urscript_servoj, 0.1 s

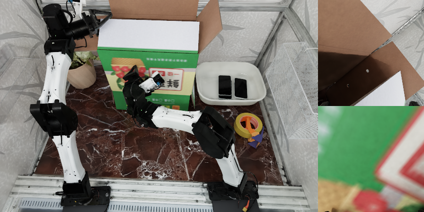R joints 56 118 87 30 62 60, 426 58 280, 99 -10 -1, -6 -52 -85, 83. L joints 1 125 138 -12 61 -49, 554 170 459, 51 -86 2, -58 -33 74, 76. Camera -143 -19 878, 56 1 -83, -3 -100 -3
servoj([0.9761, 2.0636, 1.5244, 0.5160, 1.0757, 1.0405]) # right
rq_move(29) # right
servoj([0.0213, 2.1775, 2.4169, -0.2049, 1.0646, -0.8623]) # left
rq_move(48) # left

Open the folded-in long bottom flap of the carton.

rq_move(31) # right
servoj([0.0368, 2.1215, 2.3791, -0.2333, 1.1602, -0.6750]) # left
rq_move(50) # left
